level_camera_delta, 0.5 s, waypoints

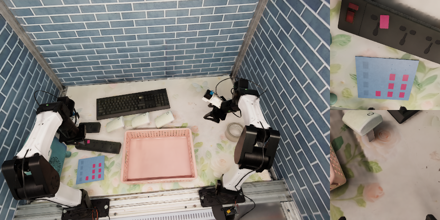R 209 744 500, -61 75 28, 42 0 91, 73. L -399 761 345, 2 100 -6, 97 0 25, 23. Camera 904, -1 82 57, 100 1 0

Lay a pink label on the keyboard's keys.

R500500500500500500501 L560547439506510502501
